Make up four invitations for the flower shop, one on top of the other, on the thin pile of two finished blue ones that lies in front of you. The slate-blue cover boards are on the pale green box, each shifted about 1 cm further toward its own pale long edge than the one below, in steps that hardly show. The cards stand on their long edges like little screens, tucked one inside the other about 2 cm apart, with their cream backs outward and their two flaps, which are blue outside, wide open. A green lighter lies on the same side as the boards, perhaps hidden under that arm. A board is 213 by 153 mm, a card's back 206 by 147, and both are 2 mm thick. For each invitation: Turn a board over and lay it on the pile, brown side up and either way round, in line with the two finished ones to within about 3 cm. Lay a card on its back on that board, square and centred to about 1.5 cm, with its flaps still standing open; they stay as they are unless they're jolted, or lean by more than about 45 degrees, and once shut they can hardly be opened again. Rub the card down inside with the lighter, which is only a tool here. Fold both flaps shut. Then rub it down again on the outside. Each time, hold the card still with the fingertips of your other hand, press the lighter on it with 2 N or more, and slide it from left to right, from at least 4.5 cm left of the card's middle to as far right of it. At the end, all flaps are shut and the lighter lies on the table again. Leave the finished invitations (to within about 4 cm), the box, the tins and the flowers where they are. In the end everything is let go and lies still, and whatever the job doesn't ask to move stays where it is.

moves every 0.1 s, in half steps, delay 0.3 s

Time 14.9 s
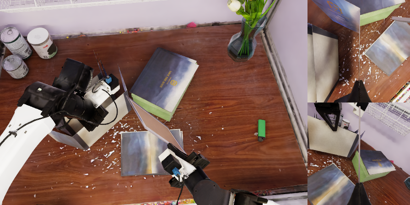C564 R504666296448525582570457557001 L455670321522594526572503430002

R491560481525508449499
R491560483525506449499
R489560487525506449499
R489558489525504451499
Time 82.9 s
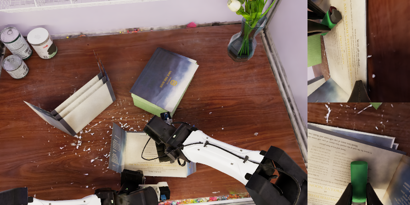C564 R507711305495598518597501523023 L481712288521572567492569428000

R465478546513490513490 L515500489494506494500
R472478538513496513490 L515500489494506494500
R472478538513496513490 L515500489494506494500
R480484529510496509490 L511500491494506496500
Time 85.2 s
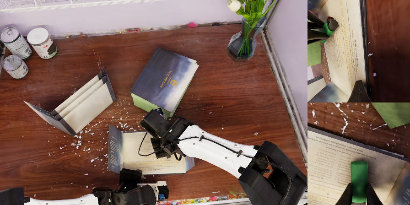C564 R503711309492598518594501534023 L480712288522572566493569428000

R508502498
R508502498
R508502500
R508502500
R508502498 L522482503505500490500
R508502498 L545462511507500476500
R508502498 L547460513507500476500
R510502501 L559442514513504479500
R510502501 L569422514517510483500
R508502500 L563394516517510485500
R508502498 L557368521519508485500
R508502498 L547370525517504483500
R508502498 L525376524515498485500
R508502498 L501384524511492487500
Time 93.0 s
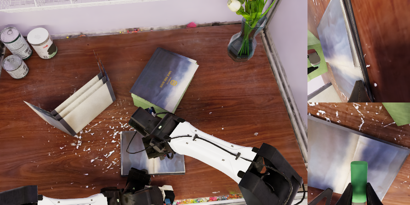C564 R496703305494599514594501533023 L485712289522571567476571433000

R412462523521524513490 L498508502
R413472515521522511490 L498508502
R425480516519520511490 L498508502
R453476519517518509490 L498508502
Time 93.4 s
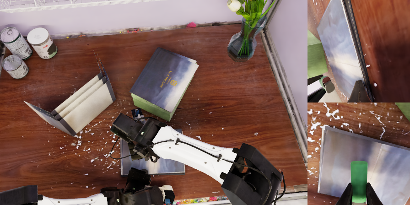C564 R484704305492598519596503527023 L485712289522571567476571433000

R472478526515516509490 L498508502
R482476529515512509490 L498508502
R484480529514510509490 L498508502
R484486527514508509490 L498508502
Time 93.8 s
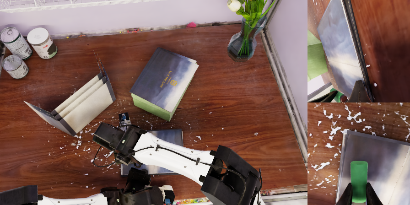C564 R474707303492597522597503523023 L485712289522571567476571433000

R493492522510506505490 L498508502
R499494516508504502490 L498508502
R501492514508504500490 L498508502
R501490514508504500490 L498508502
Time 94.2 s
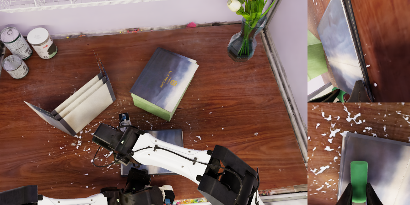C564 R473709304492597523598503521023 L485712289522571567476571433000

R501492512506504500490 L498508502
R503496510504502498490 L498508502
R508500506504502496490 L498508504
R508502506504502496490 L498508502
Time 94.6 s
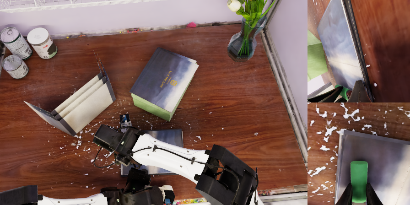C564 R474711304493597523598503521023 L485712289522571567477571433000

R508502506 L498508502
R508502506 L500508502
R508502506 L500508502
R508502506 L500508502
R508502506 L500508502
R508502506504502496490 L500508502
R508502506 L500508502
R508502506 L500508502
R509496511506504496490 L485530485489502509500
R509492515506504496490 L470552470481506519500
R509492515506504496490 L470554470481506519500
R517492515506504494490 L458564461474508525500
R523494513507504490490 L445576455470510532500
R529496512507504488490 L441576454470508532500
R535496510507504486490 L441574454470508534500
R543498511507504484490 L439574454472508534500
R549498511505502480490 L435576454472508536500
R556500509505502478490 L432576456472508536500
R564500510505502476490 L431576456472506538500
R570500508504502472490 L431576456472506538500
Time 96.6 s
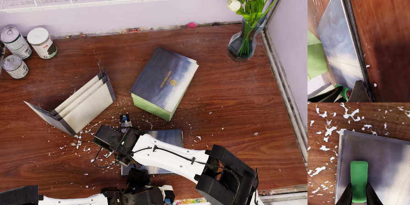C564 R474711304492597523598503521023 L485712289522571567477571433000

R576502509504502470490 L431576456472508538500
R582502509504502468490 L431574456472506536500
R590502509504504468490 L431574456472506536500
R596502508504504468490 L431576456472508538500
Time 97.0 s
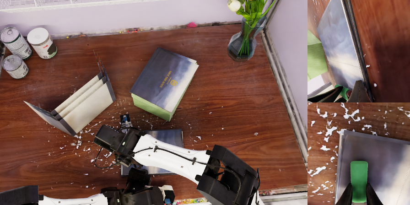C564 R474711304492597523598504521023 L485712289522571567477571433000

R600502508502504466490 L431576456472506538500
R602502510502504466490 L431576456472506538500
R602502510502504466490 L431576456472506538500
R604502510502504466490 L430574458472506538500
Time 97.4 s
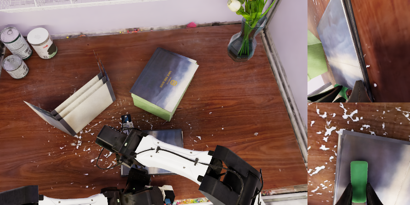C564 R475711304491597524598504521023 L485712289522571567477571433000

R602502510502504468490 L430574458472506538500
R600500508502504468490 L431574456472506538500
R600500508502504468490 L431574456472508538500
R598500508502504468490 L429576456472508538500
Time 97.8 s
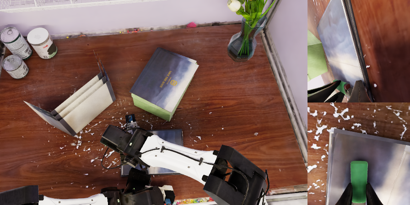C564 R479711304492597524598503521023 L485712289522571567477571433000

R598500510502504468490 L428576458472506538500
R598500510502504468490 L429576456472508538500
R598500508502504470490 L429576456472508538500
R598500508502506470490 L429576456472508538500
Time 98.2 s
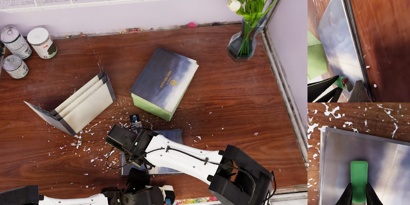C564 R482711304492597524598503521023 L486712289522571567477571433000

R600500508502506468490 L429576456472508538500
R596498508502506470490 L427576456472508538500
R596498508504504470490 L427576456472508538500
R598498508502504470490 L427576456472508538500
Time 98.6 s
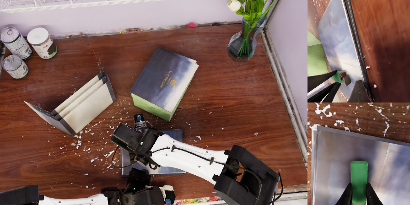C564 R485711304492597524598503521023 L486712289523571567477571433000

R596498508502504470490 L427576456472508540500
R594498508502504470490 L427576456472508540500
R596498508504504468490 L427576456472506540500
R602498508502504468490 L427576456472506540500
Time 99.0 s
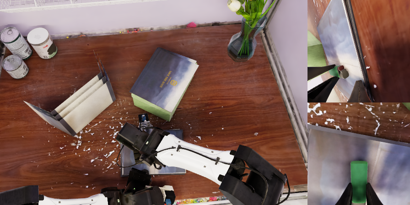C564 R489711305492597524598503521023 L486712289523571567477571433000

R606498508502506466490 L427576456472506540500
R602498508502506468490 L427576456472506540500
R596496506502504468490 L425576455472506540500
R596496506502504470490 L425576455472506540500
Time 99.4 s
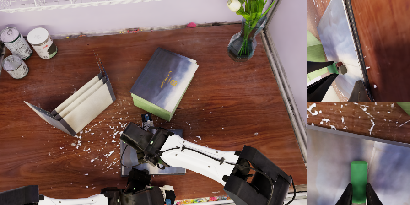C564 R491711305492597525598503521023 L486712289523571567477570433000

R594496506502504470490 L424576457472506540500
R594496504504504470490 L425576455472506540500
R590496503504504472490 L425576455472506540500
R590496503504506472490 L425576455472506540500
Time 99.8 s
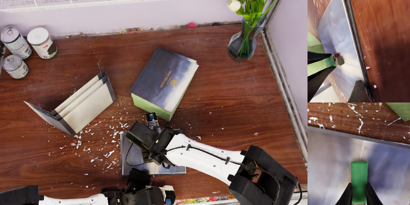C564 R495711305493597525598502521023 L486712289523571567477570433000

R590496505502506472490 L425576455472506540500
R588496505502506474490 L425576455472506540500
R588496503502504474490 L425576455472506540500
R588494503502506474490 L425576455472506540500
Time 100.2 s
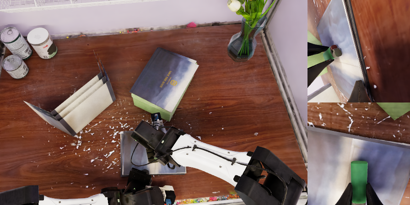C564 R499711306494597525598501521023 L486712289523571567477570433000

R588494503502506472490 L425576455472506540500
R584494503502506474490 L425576455472506540500
R586494503502506474490 L424576457472506540500
R588494503502506474490 L425576455472506540500
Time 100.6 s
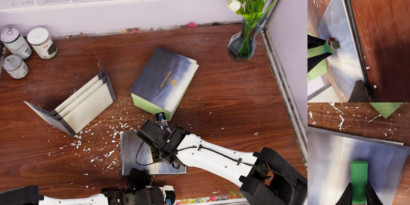C564 R503711306494597525598500521023 L486712289523571567477570433000

R588494503502508474490 L424576457474506541500
R586494503504508474490 L424576457474506541500
R586494503503508476490 L425576455472506540500
R580494503501508476490 L424576457472506540500
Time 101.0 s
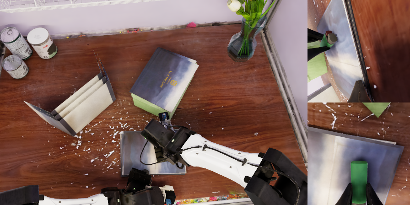C564 R506711306495597525598500521023 L486712289523571567477570433000

R572494502502506474490 L424576457472506540500
R536496498501502484490 L438562464478506533500
R514498497500502492490 L448552473482504527500
R498498496498502500490 L455544477487502523500
